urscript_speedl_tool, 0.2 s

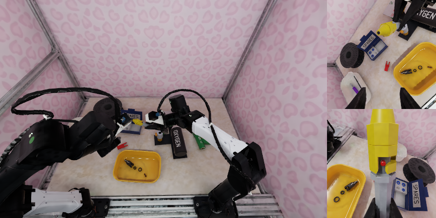R -60 563 392, -92 40 -1, -14 -31 94, 17. L -171 464 283, 18 73 66, 63 43 -65, 47. Camera 828, 2 75 66, 100 -3 0

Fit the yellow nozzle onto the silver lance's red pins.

speedl(in_tool([-0.017, -0.009, 0.008, 0.01, -0.11, 0.09]), a=5) # right
rq_move(255) # right
speedl(in_tool([0.129, 0.048, 0.101, -0.45, -0.08, -2.07]), a=5) # left
rq_move(125) # left
